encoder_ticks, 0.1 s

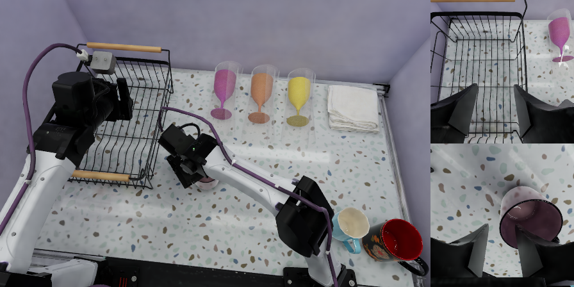R joints 53 121 103 -54 6 16, 280 54 83, 28 19 -94, 59 -81 1, 45. L joints -10 81 78 -26 -4 -2, 421 245 274, 87 -7 -49, -8 -100 -1, 57. Camera 5 -14 867, 44 1 -90, 1 -100 0
2647,3419,3223,1437,2121,2226,45,1938,2970,2932,1757,2000,2026,57

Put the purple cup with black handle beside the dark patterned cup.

2648,3404,3174,1486,2120,2221,45,1938,2970,2932,1757,2000,2026,56
